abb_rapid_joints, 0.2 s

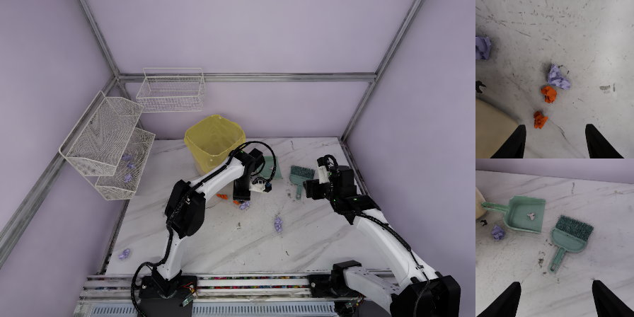R joints 9 61 46 -27 -1 0, 325 -247 189, 74 13 -66, 17 -99 0, 72. L joints -40 122 108 -76 -2 53, 322 37 103, 4 1 -100, -100 6 -4, 57. Camera -127 61 904, 63 -1 -78, -1 -100 0
T_ROB_R: MoveAbsJ [9.2,60.9,46.2,-26.7,-0.6,-0.2], vmax, fine, tool0;
T_ROB_R: g_MoveTo 72.3;
T_ROB_L: MoveAbsJ [-40.3,121.6,108.4,-75.6,-1.9,52.8], vmax, fine, tool0;
T_ROB_L: g_MoveTo 56.8;

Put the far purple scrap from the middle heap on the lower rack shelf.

T_ROB_R: g_MoveTo 72.9;
T_ROB_L: MoveAbsJ [-41.0,124.2,111.3,-75.8,1.2,51.4], vmax, fine, tool0;
T_ROB_L: g_MoveTo 57.4;
